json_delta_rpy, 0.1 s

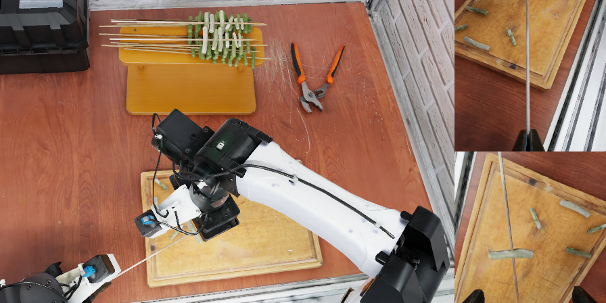R 199 -38 149, -6 13 -99, 88 47 1, 69. L 90 123 106, 36 -61 -70, -87 -50 -1, 1. Camera -4 -5 872, 40 -11 -91, -5 -99 10

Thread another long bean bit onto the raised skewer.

{"right": {"position": {"x": 9.1, "y": 21.8, "z": 3.4}, "rotation": {"roll": -1.4, "pitch": -0.6, "yaw": -4.9}}, "left": {"rotation": {"roll": 0.1, "pitch": 0.1, "yaw": 0.0}, "grip": 0.00}}
